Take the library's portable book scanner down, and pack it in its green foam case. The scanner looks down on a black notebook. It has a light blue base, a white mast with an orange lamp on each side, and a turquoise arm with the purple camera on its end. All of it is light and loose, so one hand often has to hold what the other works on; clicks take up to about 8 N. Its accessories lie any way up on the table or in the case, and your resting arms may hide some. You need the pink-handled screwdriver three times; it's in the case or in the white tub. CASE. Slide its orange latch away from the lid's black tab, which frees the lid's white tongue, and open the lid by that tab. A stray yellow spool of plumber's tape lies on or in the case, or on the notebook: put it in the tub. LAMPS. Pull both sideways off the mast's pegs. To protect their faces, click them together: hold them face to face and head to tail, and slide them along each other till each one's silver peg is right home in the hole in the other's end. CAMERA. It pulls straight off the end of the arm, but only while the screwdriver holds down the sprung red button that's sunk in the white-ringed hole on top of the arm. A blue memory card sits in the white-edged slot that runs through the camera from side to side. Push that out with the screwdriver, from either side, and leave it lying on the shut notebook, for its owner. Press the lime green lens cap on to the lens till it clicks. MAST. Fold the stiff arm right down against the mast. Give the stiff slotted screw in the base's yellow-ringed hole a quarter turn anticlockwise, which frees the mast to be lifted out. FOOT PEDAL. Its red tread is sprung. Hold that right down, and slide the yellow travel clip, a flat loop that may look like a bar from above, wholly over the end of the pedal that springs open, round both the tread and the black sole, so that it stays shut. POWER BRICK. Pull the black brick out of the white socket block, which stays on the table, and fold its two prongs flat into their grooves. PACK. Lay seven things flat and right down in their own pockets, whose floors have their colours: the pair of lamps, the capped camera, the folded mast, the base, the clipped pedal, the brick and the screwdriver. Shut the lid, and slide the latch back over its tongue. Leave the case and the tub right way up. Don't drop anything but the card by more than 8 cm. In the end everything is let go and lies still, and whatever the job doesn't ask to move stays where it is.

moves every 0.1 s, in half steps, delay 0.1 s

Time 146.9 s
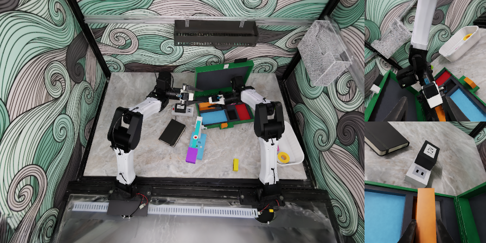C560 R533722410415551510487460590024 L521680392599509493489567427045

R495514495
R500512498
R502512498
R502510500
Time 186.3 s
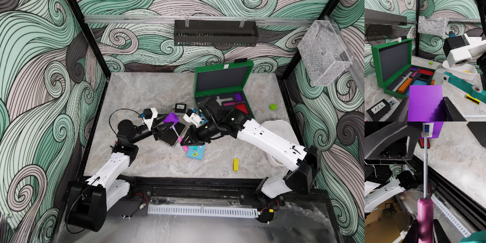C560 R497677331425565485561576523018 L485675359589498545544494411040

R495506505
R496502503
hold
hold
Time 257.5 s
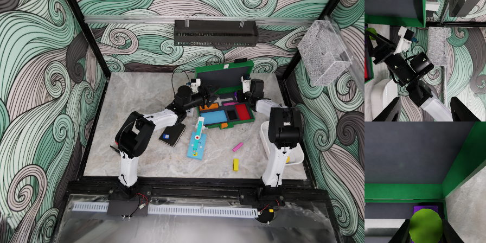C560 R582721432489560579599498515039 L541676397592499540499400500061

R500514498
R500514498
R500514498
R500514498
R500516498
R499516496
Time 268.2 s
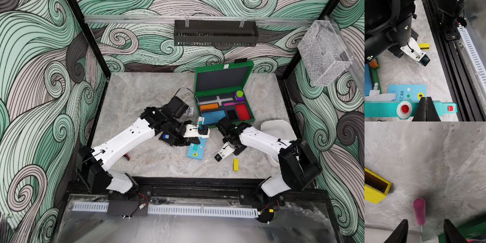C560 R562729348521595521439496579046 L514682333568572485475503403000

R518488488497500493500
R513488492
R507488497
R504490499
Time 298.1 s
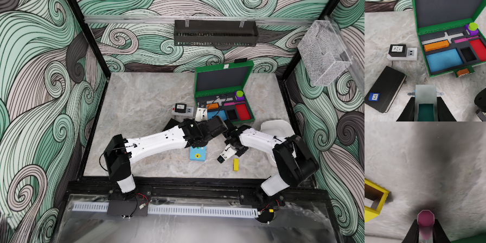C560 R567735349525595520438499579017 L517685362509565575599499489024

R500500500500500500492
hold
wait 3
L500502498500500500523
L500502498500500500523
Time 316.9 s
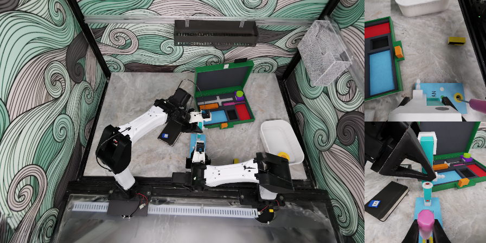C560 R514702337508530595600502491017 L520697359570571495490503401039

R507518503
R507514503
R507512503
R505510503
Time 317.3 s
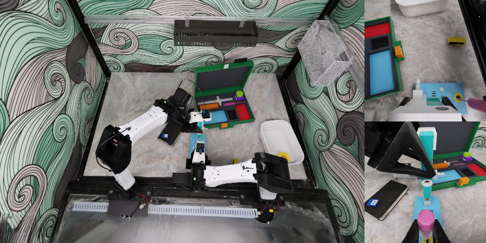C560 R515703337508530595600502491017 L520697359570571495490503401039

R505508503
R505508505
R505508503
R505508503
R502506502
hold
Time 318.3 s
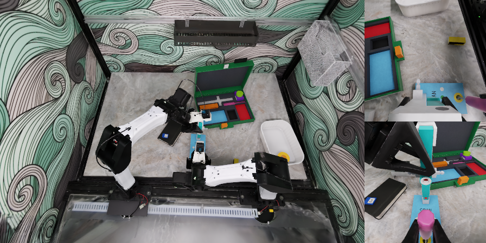C560 R515704338509532594600500491018 L520697359570571495490503401039

hold
R497500496
R495502495500498502490
R493506495
R495510497
R498512498
R498514498
R498514498
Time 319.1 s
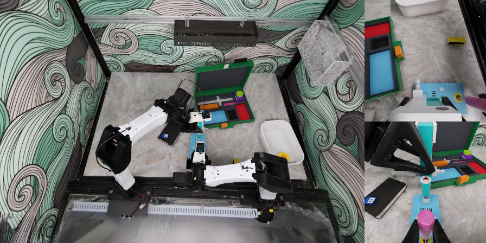C560 R515705338509532594600500491018 L520697359570571495490503401039

R498514498
R499510496
R497508496
R498504498
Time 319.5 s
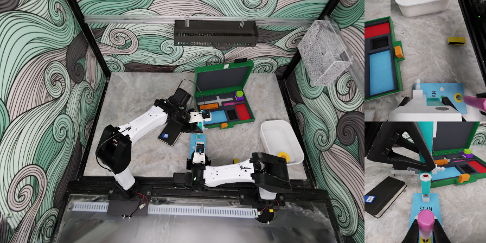C560 R515707338509532594600500491017 L520697359570571495490503401039

R500504498
R500504498
R500504498
hold
hold
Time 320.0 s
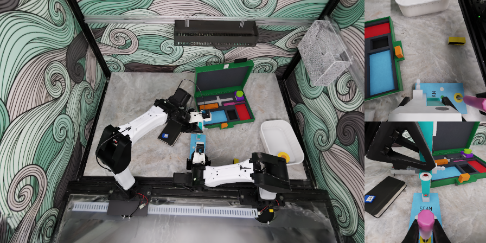C560 R515707338509532594600500491018 L520697359570571495490503401039

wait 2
R496502501500498498490
R495504505500496500490
R493504503500492500490
R491502504500488502490
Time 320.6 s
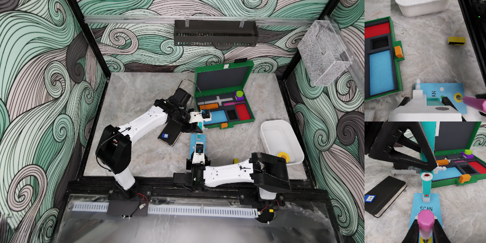C560 R515707338508531595600499492017 L520697359570571495490503401039

R490502500496484503490
R487500498495480505490
R486500499495478505490
R486500499494476503490
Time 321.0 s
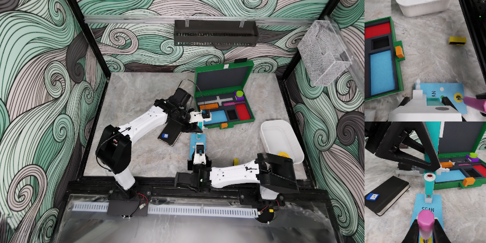C560 R515707338501529596600499499017 L520697359570571495490503401039

R484500499494474503490
R484498499493474503490
R482498499492470501490
R479498498492468501490
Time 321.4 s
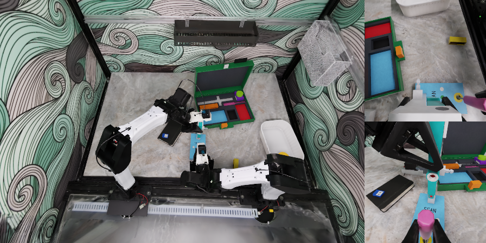C560 R515707338492529595600500509018 L520697359570571495490504401039

R479498496494464501490
R477496494494460501490
R476496492494456501490
R474496491496452499490
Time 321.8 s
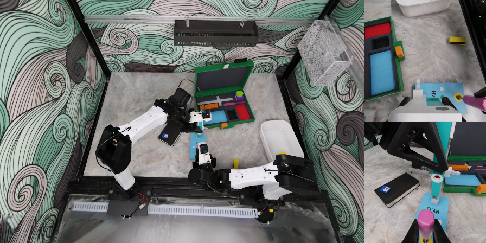C560 R515707338480530593598500521018 L520697359570571495490504401039

R473498489498448498490
R473498485498444498490
R474498482498440498490
R474500480500438498490
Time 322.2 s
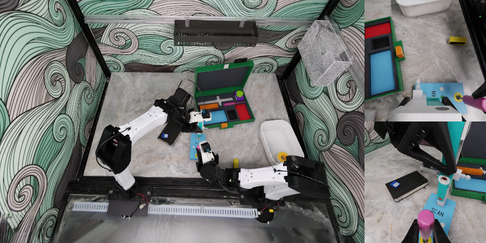C560 R515707338463531588592500539018 L520697359570571495490504401039

R476500478500436498490
R475502474499436496490
R477502474499436496490
R478504471501436496490
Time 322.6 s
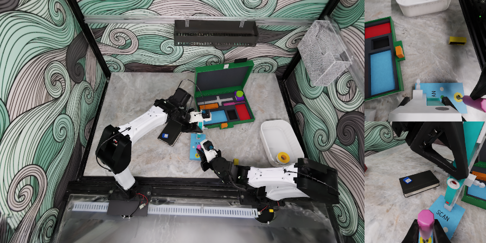C560 R515707339443531576580500560018 L520697359570571495490504401039

R480504469502436498490
R482504469502436498490
R484504468502436498490
R486504466502438498490
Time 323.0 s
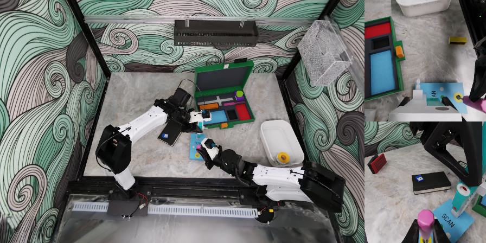C560 R515707339427532561564500577018 L519697359570571495490504401039

R487506464502438498490
R489506463502438498490
R491506465502438498490
R493508465501438496490
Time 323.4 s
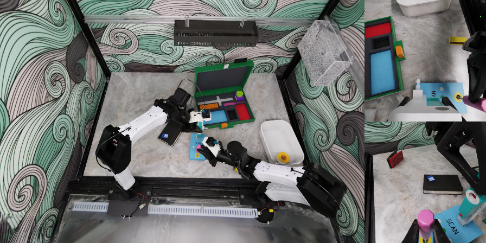C560 R515707339415531543545500589018 L519697359570571496490503401039

R493510465501438496490
R496512466499438496490
R498512466499440496490
R500514467499440494490
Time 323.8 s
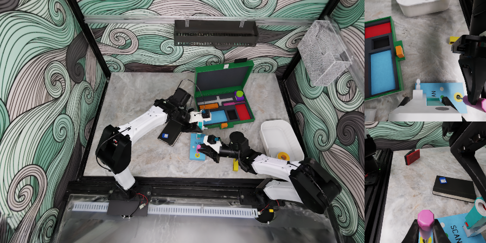C560 R515707338408531522523499597018 L519697359570571496490503401039

R502514469499444494490
R505514471497448496490
R505514473497454496490
R505514475497458496490
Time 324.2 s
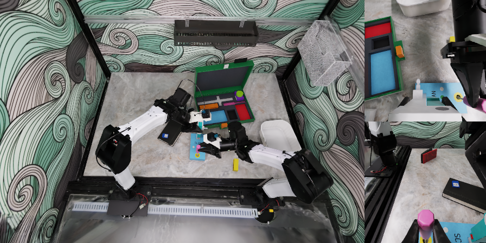C560 R515707338405532501500499600018 L519697359570571496490503401039

R505512481497466496490
R505510485498474498490
R504508489500482498490
R503506493500488498490
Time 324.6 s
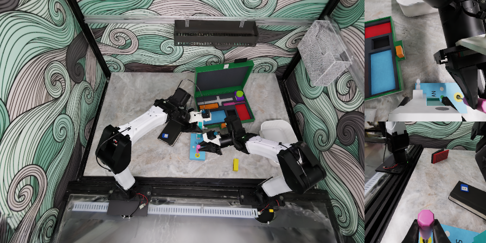C560 R515707338406532487486500599017 L519697359570571496490503401039

R503506493500490498490
R503506493500492500490
R503506493
R502506491
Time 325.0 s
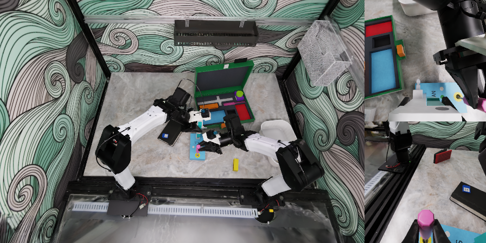C560 R515707339407532484483500599017 L519697360570571496491503400039

R502506491
R503506493
R503506493
R501506494
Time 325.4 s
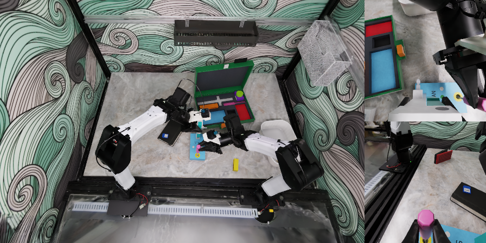C560 R515707338407532483482499598017 L519697360570571496491503400039

R501506494
R502506498
R502506498
R502506498
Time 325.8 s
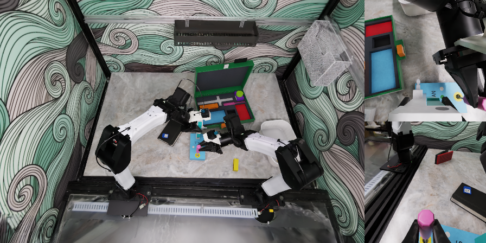C560 R515707338407531483481499598017 L519697360570571496491503400039

R502506500
R502506500
R502504500
R502504500
R500504500
R500504500
R500504500
R502504500
R502504500
R500504500
hold
R500500498500510498490
R497498496498518498490
R497496496495526497490
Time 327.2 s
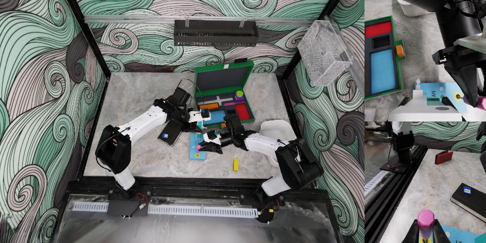C560 R515707338406531484482498598017 L519697360570571496491503400039

R496490501495532495490
R494480503493528495490 L501502504
R497470505491522498490 L499504504
R497458507490514500490 L497504507
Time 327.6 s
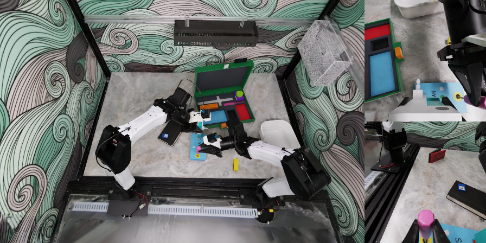C560 R515707337406533495493495600017 L519697359571571494488504401039

R499448506490510502490 L496504509498494502490
R513418514496508499490 L495504507498494502490
R527390523502508498490 L495504507498494502490
R556368538516508489490 L494506509499494504490
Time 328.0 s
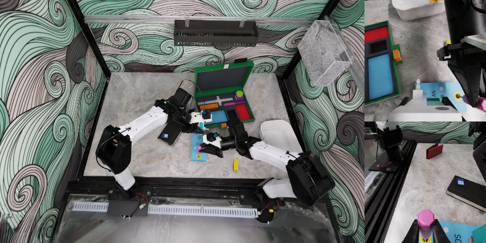C560 R516705337408538497497500600017 L521696358571570493487504401039

R585366551527510479490 L492506510501494504490
R586386545528506474490 L498500509
R577412528525500473490 L499500506
R566434518522498476490 L499500506
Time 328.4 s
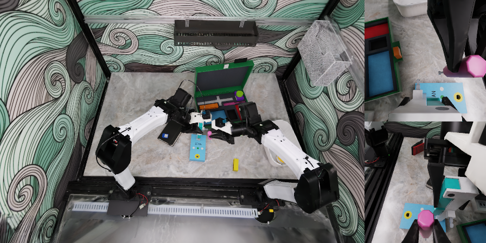C560 R529689348414550509504489599018 L520697358570571494488503401039

R564440527520500476490 L499500506
R564438539524502475490 L499500506
R554436541525502479490 L501500506
R554438547529504478490
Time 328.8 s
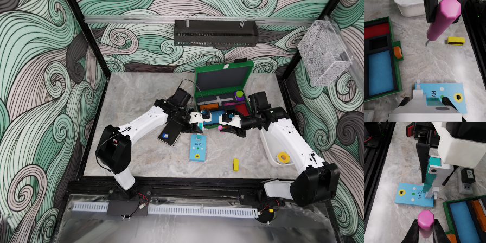C560 R540685353424564513503483598018 L520697358570571494489503401039

R555444553528506474490
R546446552527506479490
R546452563528508476490
R547458568530510474490
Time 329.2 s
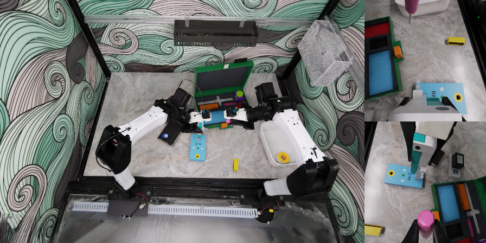C560 R549683359436575519500475597018 L520697359570571494490502401039

R541458566527510481490
R540464574529512478490
R540470582530514474490
R531468578529514478490
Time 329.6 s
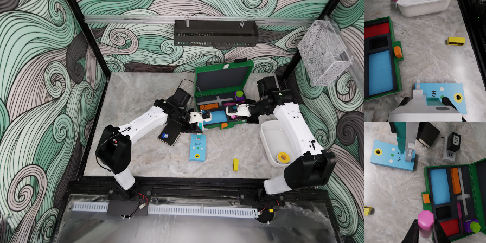C560 R557685367451583524498471596018 L520697359570571494490502401039

R526474587530514478490
R522478598532514476490
R516476599532512478490
R509482604532512478490
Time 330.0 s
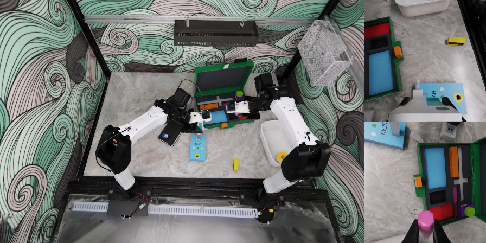C560 R564690375468591527496470595018 L520697359570571495490502401039

R503486605532512478490
R502488608532512478490
R499492612531512480490
R495494613531514480490
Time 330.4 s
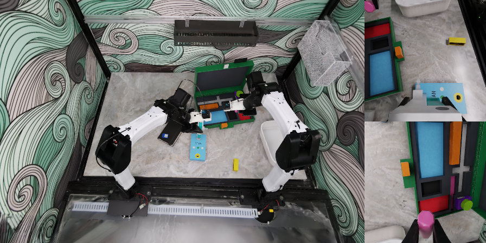C560 R567699384485595528492470595018 L520697359570571495490503401039

R489496616531514480490
R485482596530512488490
R481484595531512490490
R480488597529512491490
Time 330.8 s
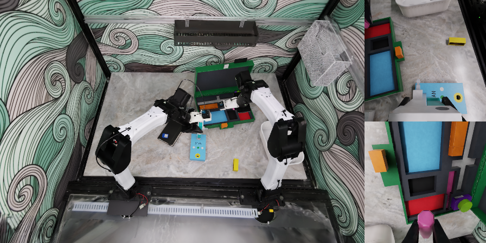C560 R568708394501596529487472595018 L520697359570571495490503401039

R473498607528512489490
R473490593526512495490
R469494587524512496490
R467490587524514496490
